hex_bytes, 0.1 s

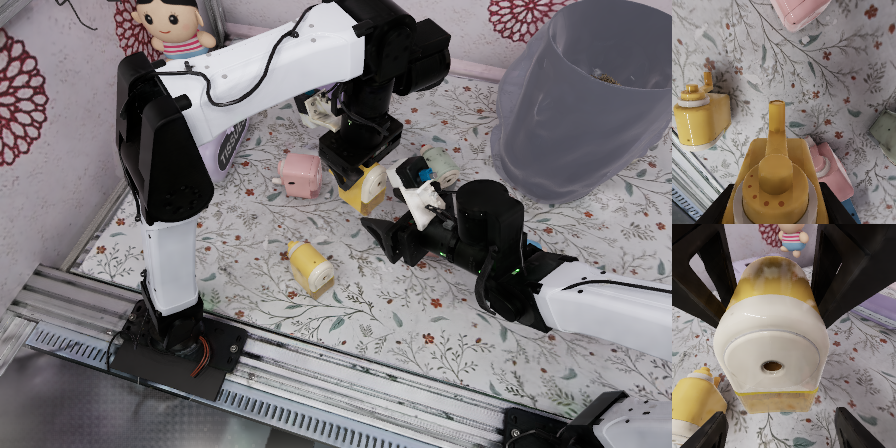R 65 545 364, -67 36 65, 70 1 71, 72. L 21 506 405, -6 100 4, 69 2 72, 47. Camera 695, -2 85 53, 100 2 0

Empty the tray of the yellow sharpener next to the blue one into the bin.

80080080080080080033D800800800800800800AB4
